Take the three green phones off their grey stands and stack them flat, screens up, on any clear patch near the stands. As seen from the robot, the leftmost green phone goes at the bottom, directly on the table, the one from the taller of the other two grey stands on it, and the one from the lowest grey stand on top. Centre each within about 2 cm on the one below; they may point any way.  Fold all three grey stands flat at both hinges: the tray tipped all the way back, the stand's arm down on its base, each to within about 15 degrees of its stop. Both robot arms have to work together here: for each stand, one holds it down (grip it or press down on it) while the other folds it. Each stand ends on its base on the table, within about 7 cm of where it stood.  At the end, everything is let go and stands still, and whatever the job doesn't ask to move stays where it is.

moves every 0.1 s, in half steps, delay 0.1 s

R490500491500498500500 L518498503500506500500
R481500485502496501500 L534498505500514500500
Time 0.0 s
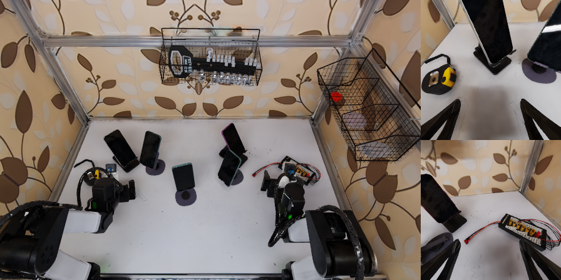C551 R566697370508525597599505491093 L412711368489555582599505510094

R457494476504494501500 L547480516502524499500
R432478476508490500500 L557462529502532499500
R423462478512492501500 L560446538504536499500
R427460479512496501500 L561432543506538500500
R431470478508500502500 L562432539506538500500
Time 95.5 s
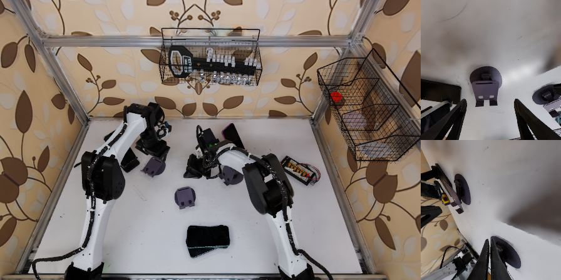C551 R477710376432573501573568492000 L446704393502600500587498452074

R534432482516510508500 L561480505519508484500
R545458479514512504500 L563466506526508480500
R565468465511516499500 L569456503533508477500
R550456484514514502500 L564442517535508478500
R550450492520516503500 L571436522540508473508
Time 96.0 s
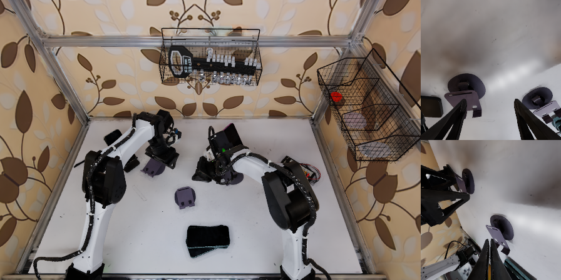C551 R487702367432573507572569488000 L457708388508600502584494446074

R556458492520516503500 L573442523540508471508
R571470481514518502500 L575450513539508471500
R553470493514514504500 L565448521535508476500
R553474501515516504500 L573444523538508473500
R560482501515516504500 L573442521540508471500
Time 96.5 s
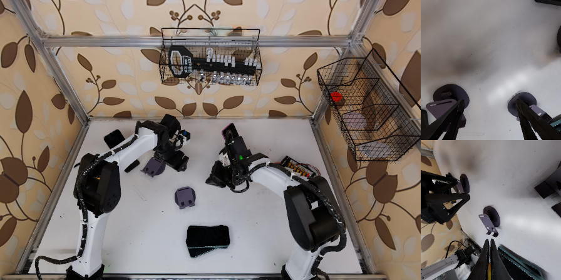C551 R499698362434573516571568483000 L468706386520597514580492441081

R576490493514518504500 L579442512541510469500
R555484502514514504500 L567438519536508472500
R552486514515512504500 L573436523539508471500
R557492521515514504500 L573436521541508469500
R572502517514516504500 L579438512541510467500
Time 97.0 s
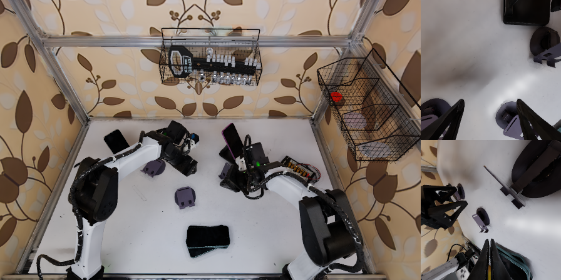C551 R513700360436573524569568475000 L478706383531592524576491435081

R556496516513510505500 L570434518537508470500
R544496530515508506500 L573430521539508469500
R540502543514508508500 L573430521541508467500
R549514552513512507500 L577432514542510465500
R542520544509510506500 L570428516539510469500
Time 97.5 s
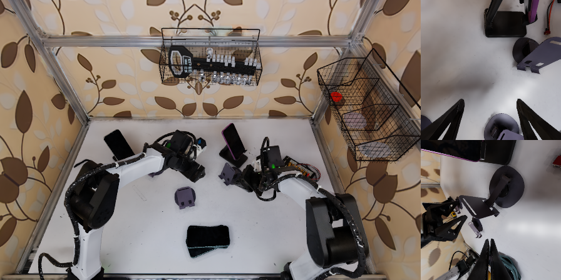C551 R527702363440572533564569466000 L488707380541585532571492430081

R526528552507508506500 L576426518542510465500
R513530563508508508500 L578424516544510464500
R511534579508512508500 L582426511545510462500
R507512570513508507500 L570422516540508467500
R499494566517508506500 L568426518540506465500
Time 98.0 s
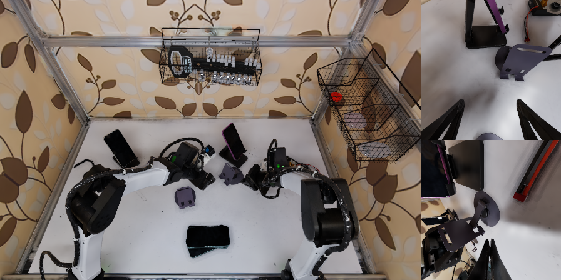C551 R533713371442573535559568457000 L498709376552576538565493425081

R490486555517506506500 L563432518542506465500
R486492552515504506500 L562444510540506467500
R488498545514504504500 L558446509537506470500
R492494537512502503500 L548450514534504474500
R492488531512502501500 L532460521529500476500
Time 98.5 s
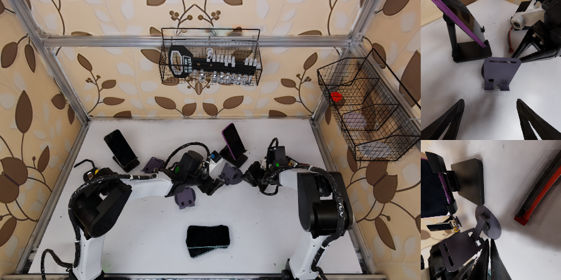C551 R534715376442571540556570456000 L507708373563565543560495420081

R493486527512500501500 L522472520523498481500
R492486525512500501500 L518480517521498483500
R492488525512498501500 L519480513520500485500
R492488523510498501500 L520478511520500485500
R493490519508498500500 L520476511520500485500
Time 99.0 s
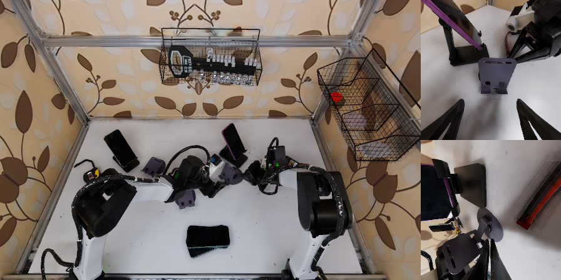C551 R534714378442570541555571456000 L508710373566559546559496420081

R493492513506498500500 L519470515520500487500
R494496507 L516468517518498488500
L515464520518498488500
L514464518515498489500
L514466518515498489500
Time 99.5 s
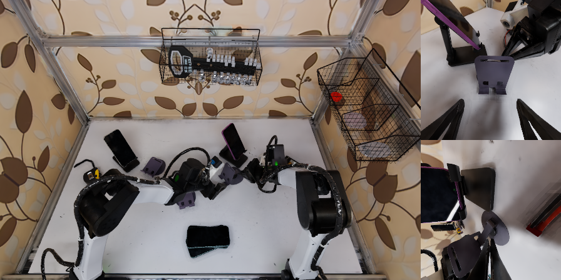C551 R533713380441568543555573459000 L509711372567557547559496419081

L514468516515498489500
L512470516513498491500
L510476511510500492500
L506484508507500496500
L505490505
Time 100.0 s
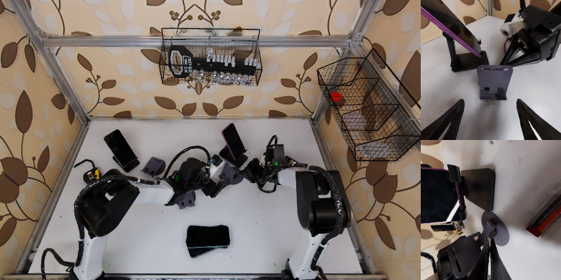C551 R533713380441569543555573459000 L511708374569553550559498420081

L501494502
hold
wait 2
R494504490502494501500 L511500505501502498500
R490506483502488501500 L525500508
R488512482504474501500 L538508514503504497500
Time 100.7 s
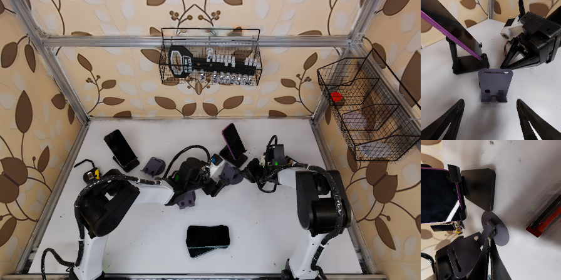C551 R533713380442569543555573460000 L511707374569551551560499420081

R488518482505462503500 L547510516503504495500
R490522489503464505500 L543508517503502495500
R497518497501472504500 L538504520
R502518492501482504500 L531496523
R501520488498490506500 L529490522
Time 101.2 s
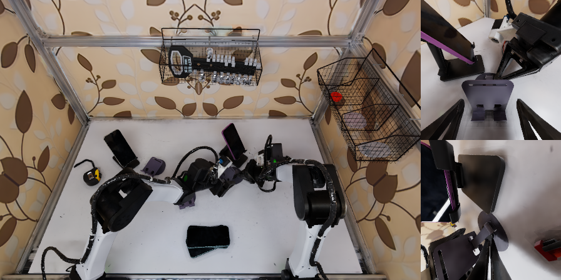C551 R531717380436568535562573472000 L519712377571551549558499418081

R505528474493494504500 L521490516
R508536469489498501500 L512494509
R511540464486500498500 L505496505
R512542460482502497500 L503498505
R512540462482502497500 L503498505
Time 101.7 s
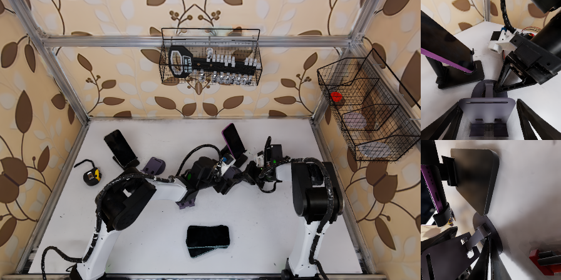C551 R531720380435568533563573474000 L522711379571549550558500418081

R512540462480502497500 L503498505
R512540462480502497500 L501498502498500499463
R512540462480502497500 L500500500498500499463
R512540462480502497500 L498504499498500501480
R512540462480502497500 L499504498498500501488
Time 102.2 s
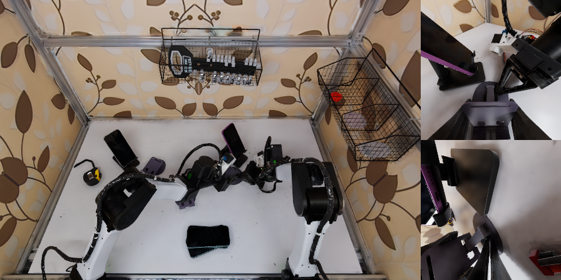C551 R531720380435568533563573474000 L522710379571548551558500419057

R512540462483502495500 L499504498498500501488
R510538461483502495500 L499504498498500501488
R509536465483502494500 L497508495
R509536465481502493500 L493514494
R509536465481502493500 L479540484492500508490
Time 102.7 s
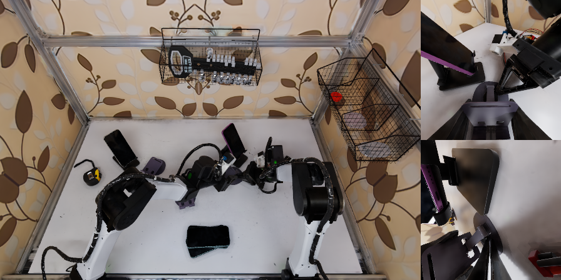C551 R531720380433567534562574474000 L522710380571548551558500419057

R509536465481502493500 L465564474486500515490
R509536465481502493500 L463568474486500515490
R509536465481502493500 L459576467477502527490
R510536468481504493500 L454586461469502540490
R510536468481504493500 L455586459460504550490
R510536468481504493500 L451586458454504558490
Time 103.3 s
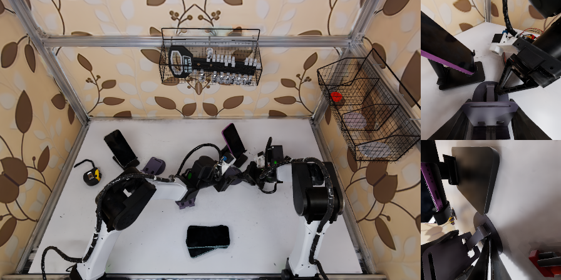C551 R531720379433567533562575475000 L522710379571550550558500418057

R510536468481504493500 L447582457452504564490
R510536468481504493500 L446580455452502566490
R512536470482504491500 L445576457452502564490
R513536472484504490500 L443574458452502564490
R513536472484504490500 L454568470455502563490
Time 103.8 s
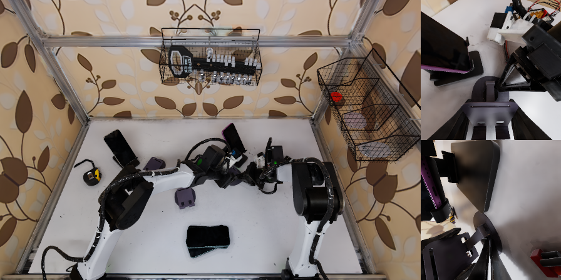C551 R530720379432566532561575475000 L522711379557573538556499417057

R513536472484504490500 L468562479455502561490
R513536472484504490500 L480556491468500543490
R511536472482504489500 L490548499481498524490
R508536469482504491500 L476550488495498505490
R508536469482504491500 L470556480502498492490
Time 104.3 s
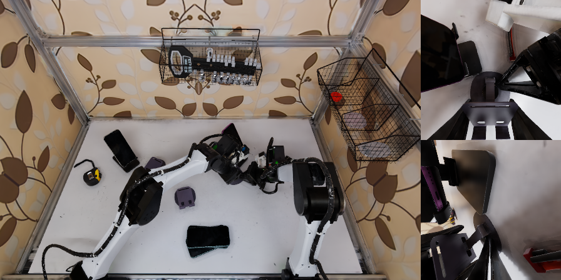C551 R532720379433566534561575474000 L524713380541587526555499417057

R506534470482504491500 L465560474505498489490
R506532470482504491500 L462560470503500490490
R502522478487502495500 L476534481502502494490
R500512484491502496500 L487510488503504497490
R500510485493502496500 L486504490500504500490
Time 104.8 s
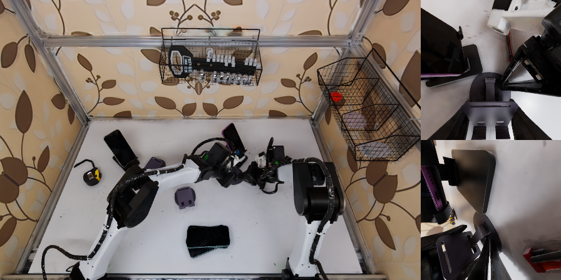C551 R532720379433566534561575474000 L523714380552578535556499417057

R499508487494500498500 L488500491501504498490
R499508487494500498500 L488500491
R499508487494500498500 L488500491
R499508487492500498500 L488500491500504500516
R499508487492500498500 L488500491500504500516
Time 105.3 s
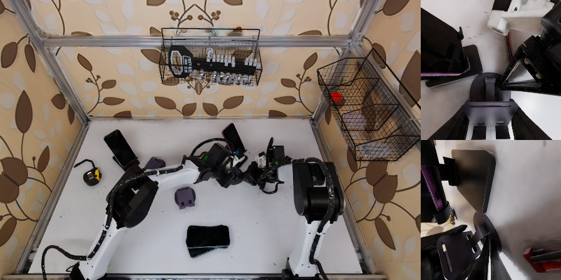C551 R532720379433566534561575474000 L523715380553577535556499417058

R499508487494500498500 L490498491499502502512
R499508487494500498500 L499476504
R499508487492500498500 L503468511507500496500
R499508487492500498500 L504470509505500495500
R499508487494500498500 L509470515505500495500
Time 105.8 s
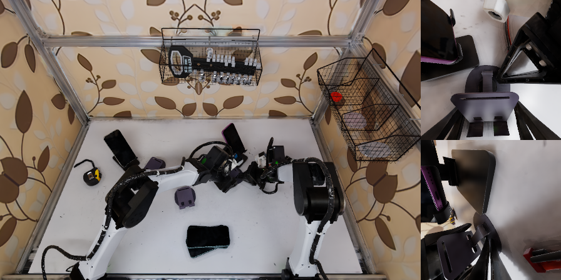C551 R532720379433566534561575474000 L521717378552579533555498417071

R499508487494500498500 L514472518505500495500
R499508487492500498500 L519468521509500488500
R499508487492500498500 L524464521514500479500
R499508487494500498500 L517470515520500470500
R499508487492500498500 L508472508524498463500
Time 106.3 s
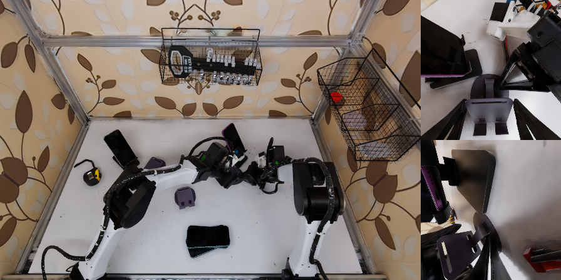C551 R532720379433566534561575474000 L523712380556575535555499416071

R499508487492500498500 L507472506528498458500
R499508487492500498500 L512464511531498452500
R499508487494500498500 L513468514529498454500
R499508487494500498500 L513470514525498459500
R499508487492500498500 L512474511521498466500
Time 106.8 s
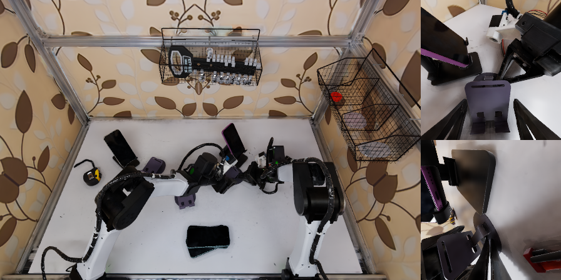C551 R532720379433566534561575474000 L521713378569558544554499416071

R499508487494500498500 L510480509518498472500
R499508487494500498500 L507490506515498475500
R499508487492500498500 L503502503512498478500
R499508487494500498500 L499512502509498480500
R499508487494500498500 L499518502506498485500
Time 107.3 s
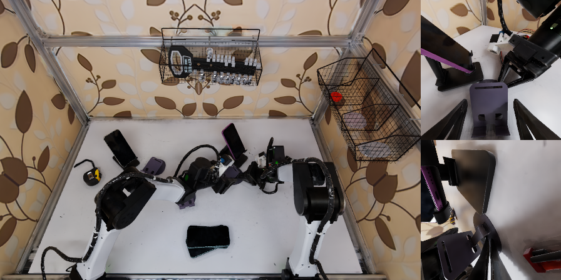C551 R532720379433566534561575474000 L521710378575544549554501416071

R499508487494500498500 L500524500501498488500
R499508487492500498500 L502530501498498493500
R499508487494500498500 L500536500495498497500
R499508487494500498500 L498540499494498498500
R499508487494500498500 L499542498494498498500
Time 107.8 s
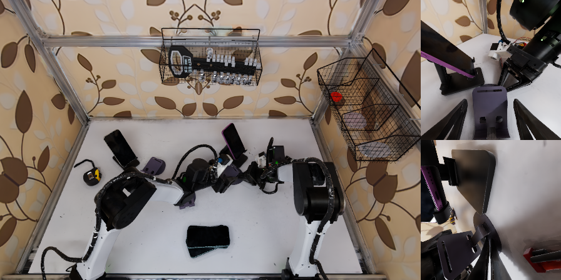C551 R532720379433566534561575474000 L521707379578538551554502416071

R499508487492500498500 L499538498494498500500
R499508487492500498500 L499526498
R499508487494500498500 L500506500
R499508487494500498500 L501496502
R499508487492500498500 L501496502
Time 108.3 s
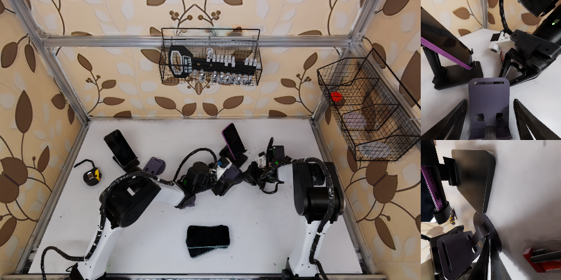C551 R532720379433566534561575474000 L521713378577539550555499416071

R499508487492500498500
R499508487492500498500
R499508487494500498500
R502514484491502496500 L499506502
R505522481489502495500 L499512504499500504500
R507532475486502492500 L501510504
R508542469482504491500 L504506507497498505500
R508542469482504491500 L504502507
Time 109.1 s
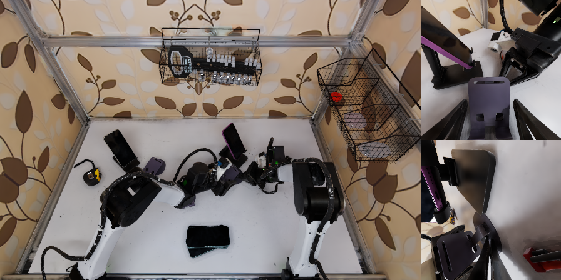C551 R532720379433566534561575474000 L521714378577539550555499416071

R508542469482504491500 L504500507
R508542469482504491500 L501504504
R508542469482504491500 L501506502
R508542469482504491500 L501504504499498504472
R508542469482504491500 L501502504499498502472
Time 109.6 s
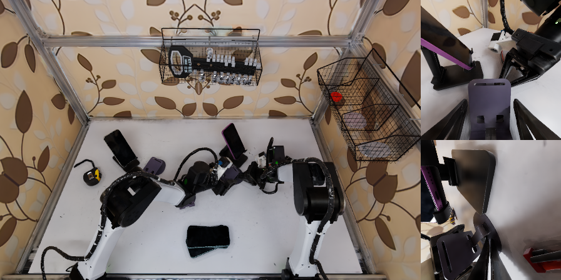C551 R532720379433566534561575474000 L521713379577540550555499416065

R508542469482504491500 L501502502499498502486
R508542469482504491500 L501502502499500502487
R508542469482504491500 L501502502499500502487
R508542469482504491500 L502502501499500502487
R506542469482504491500 L498508499
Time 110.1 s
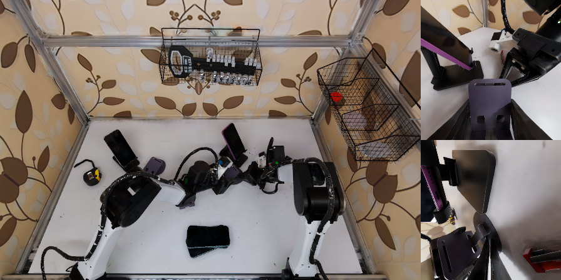C551 R532720380433566534561575475000 L521713379577541550555499417058

R506542469482504491500 L497514497
R506542469482504491500 L485540488494500509490
R506542469482504491500 L473566477488500515490
R506542469480504491500 L473566477488500515490
R506542469480504491500 L468576473481498526490
R506542469480504491500 L461586467472498538490
R506542469480504491500 L459586467465500549490
R507542467480504491500 L458586464458500559490
R506542469480504491500 L454586461454498565490
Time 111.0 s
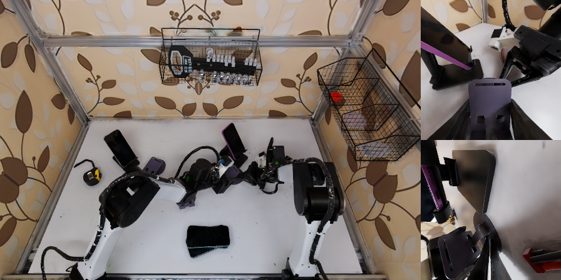C551 R532720380433566534561575475000 L522714379574547547555498416058

R506542469480504491500 L451586458454498567490
R506542469480504491500 L445586459453496569490
R506542469480504491500 L441586458453496569490
R508542469480504491500 L442586454453500569490
R508542469480504491500 L440584451456500567490
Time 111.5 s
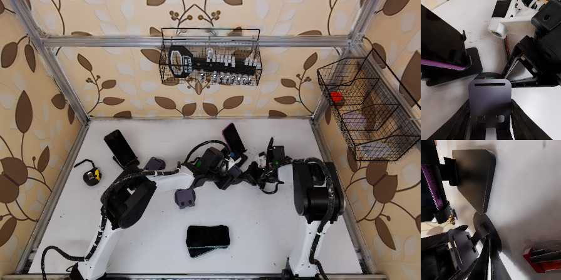C551 R532720379433566534561575475000 L522715379559572537556498417058

R506542469480504491500 L437586449456500567490
R506542469480504491500 L433588448456500565490
R508542469482504491500 L436596452457500563490
R508542469480504491500 L441602456457500561490
R506542469480504491500 L443600456464502553490
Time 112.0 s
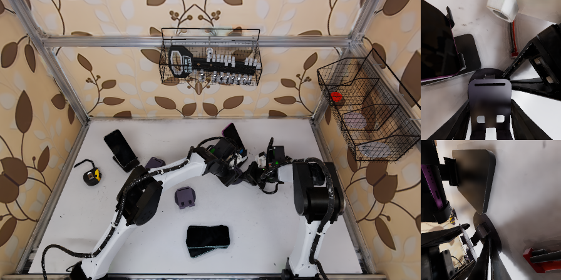C551 R532720379433566534561575475000 L522716380540588524556497417058

R506542469480504491500 L445598459471502542490
R506542469482502491500 L445596457476500535490
R506542469482504491500 L447596457477500531490
R506542469480504491500 L447596457477500531490
R506542469482502491500 L447596457477500531490
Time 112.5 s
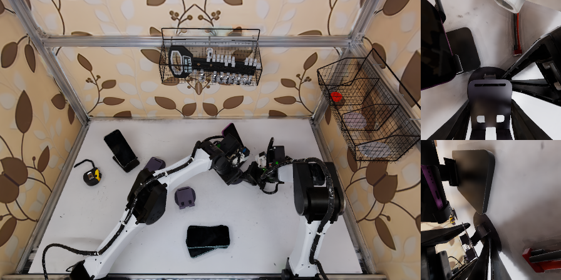C551 R532720380433566534561575474000 L522717380534592520556497417058

R506542469482502491500 L451594458478500529490
R506542469480502491500 L452592461480502530490
R504538470482502491500 L461576467483502525490
R503534472484502492500 L470562474486502521490
R503532474484502492500 L474552479489502518490
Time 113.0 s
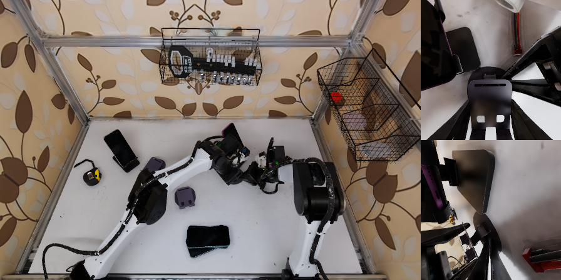C551 R532720380433566534561575474000 L522717380534592520556497417058

R503532474484502492500 L474552479489502518490
R502528478486502492500 L480544482492502514490
R501526480487502495500 L483536485493502511490
R499524479489502495500 L485530488496502509490
R499522481489500495500 L486526490496502507490
R498520483491500496500 L488520491498502506490
R498518485491500496500 L492516492
R497516487493500496500 L493510494501502504490
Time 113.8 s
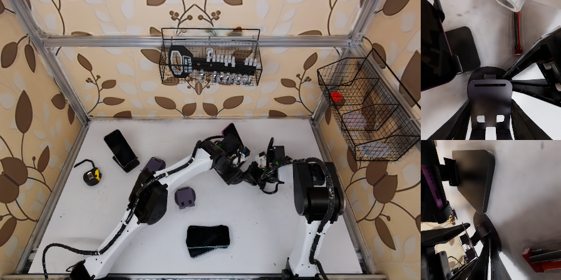C551 R532720380433566534561575474000 L522717380533592520556498417058

R497514487493500496500 L493508494
R497516487493500496500 L493508494
R497514487493500496500 L493508496
R497514487493500496500 L493508496
R497514487493500496500 L493508496
R497516487493500496500 L493508494
R497514487493500496500 L493508496
R497514487493500496500 L493508496
R497514487493500496500 L492508498
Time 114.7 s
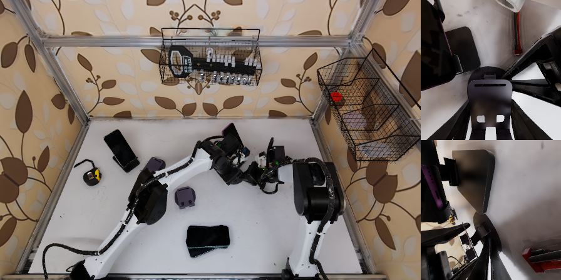C551 R532720380433566534561575474000 L522717380533592520556498417058

R497514487493500496500 L492508498
R497514487493500496500 L490508497
R497516487493500496500 L492508498
R497516487493500496500 L492508498
R497514487493500496500 L492508498
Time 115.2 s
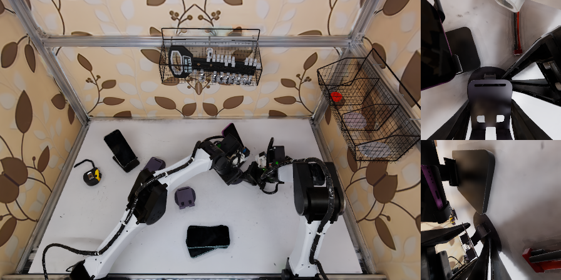C551 R532720380433566534561575474000 L522717380533592520556498417058

R497514487493500496500 L492508498
R499512487495500497500 L494506498
R499508489 L494506498499500502490
R503502490498500499500 L496504499
R506496493 L498502499
R514494487500500500500 L501502498498498499490
R519490482 L502500501
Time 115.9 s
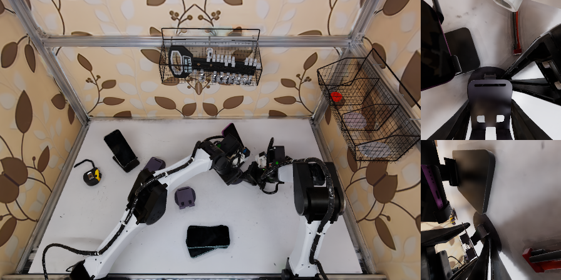C551 R532720379433565534561576475000 L522717380533592520555499417058

R527482476 L502500501498498499523
R534474472 L502500501498498499523
R538456464 L507498498497498495517
R539438461 L519490497497498489500
R533416459509500498514 L521482497496498484500
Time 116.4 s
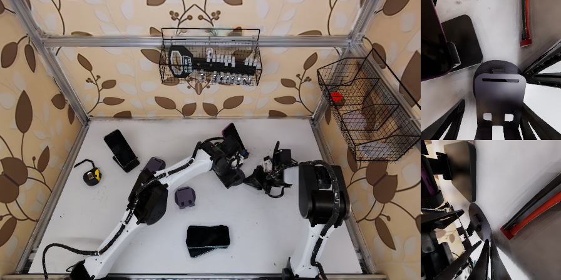C551 R537720372433568530561573470000 L519719380528594521555503417079

R523392469516498502509 L521476497498498485500
R511388490524496504506 L519476499498500485500
R510384511527494507516 L516466494497500487500
R509390521527494507518 L510456492497498487500
R507400531527496507528 L505438487497498487500
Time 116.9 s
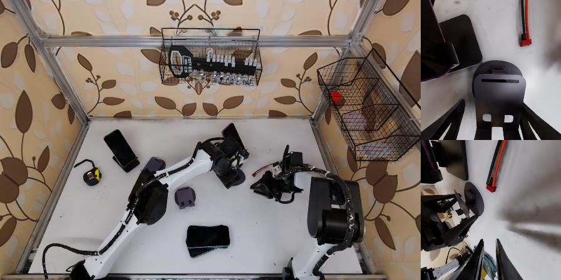C551 R543713361436572526563569464021 L520719380528594521555502417079

R501404546533496509519 L500420484497498487500
R495410550535496509528 L496396483497498487505
R495418550535496509519 L498372485500498484505
R495418552537496510509 L503382490502500484500
R494418554537496510518 L501384488503500482506
